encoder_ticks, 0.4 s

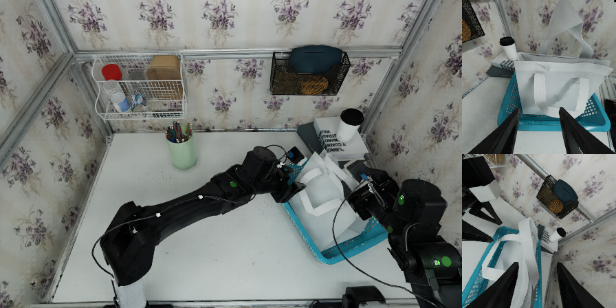R joints 1 38 58 -40 -6 -37, 240 -278 341, 94 14 -32, 30 -79 54, 55. L joints -53 104 85 -6 14 6, 305 -155 249, 36 -83 -42, -92 -40 -1, 55. Camera -145 35 886, 65 -1 -76, -1 -100 0
2058,2481,2707,1590,1985,1630,55,1445,3233,3011,1985,2206,2111,55

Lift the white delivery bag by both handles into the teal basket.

2026,2446,2755,1477,1944,1616,54,1464,3150,3024,1876,2228,2119,55
